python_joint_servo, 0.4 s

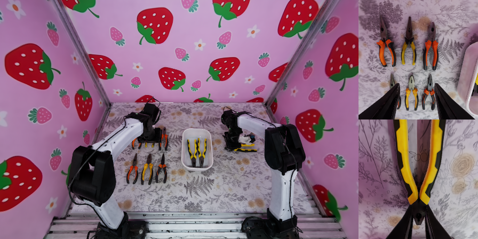R joints 14 125 91 -62 6 103, 379 -227 20, -5 -11 -99, -100 -1 5, 23. L joints -17 102 80 -52 -5 -16, 376 204 120, 26 0 -97, -1 -100 0, 65. Camera -49 63 797, 64 0 -77, -1 -100 -1
right.servo_j([0.252, 2.176, 1.588, -1.085, 0.097, 1.799])
right.gripper.move(0.023)
left.servo_j([-0.300, 1.775, 1.396, -0.911, -0.083, -0.283])
left.gripper.move(0.065)

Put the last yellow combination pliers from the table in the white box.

right.servo_j([0.358, 2.016, 1.679, -1.248, 0.128, 1.522])
right.gripper.move(0.000)
left.gripper.move(0.066)
